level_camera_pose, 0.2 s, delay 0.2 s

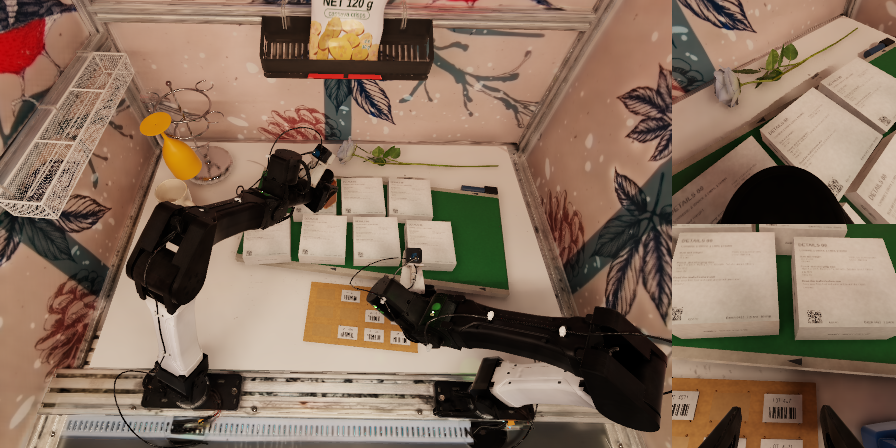R 164 794 343, 6 70 71, 100 -2 -6, 54. L -14 746 598, 60 52 61, 72 -2 -69, 43. Camera 886, 1 84 54, 100 -1 0
R541699336506570571600498494054 L497687399560552561572498431043

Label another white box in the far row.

R543705335508568573600499491053 L496690399557553563574500433000
